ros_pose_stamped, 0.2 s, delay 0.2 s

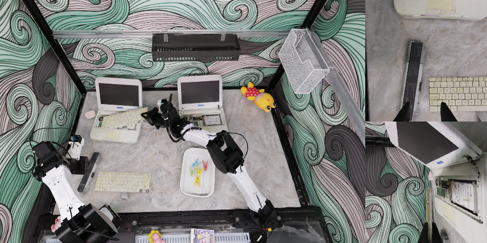R 473 197 130, 45 84 -30, -8 -29 -95, 2. L 220 423 158, 47 -4 -88, -8 -100 0, 33. Camera -111 33 987, 53 -3 -84, -3 -100 1
right_pose: {position: {x: 0.4729, y: 0.1966, z: 0.1302}, orientation: {x: -0.787, y: 0.170, z: -0.164, w: 0.570}}
right_gripper: {position: 0.0024}
left_pose: {position: {x: 0.2197, y: 0.4232, z: 0.1581}, orientation: {x: 0.970, y: -0.037, z: 0.240, w: 0.011}}
left_gripper: {position: 0.0334}

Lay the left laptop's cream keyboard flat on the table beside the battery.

right_pose: {position: {x: 0.4743, y: 0.1967, z: 0.1278}, orientation: {x: -0.784, y: 0.169, z: -0.166, w: 0.573}}
right_gripper: {position: 0.0000}
left_pose: {position: {x: 0.2196, y: 0.4230, z: 0.1580}, orientation: {x: 0.970, y: -0.037, z: 0.240, w: 0.011}}
left_gripper: {position: 0.0341}
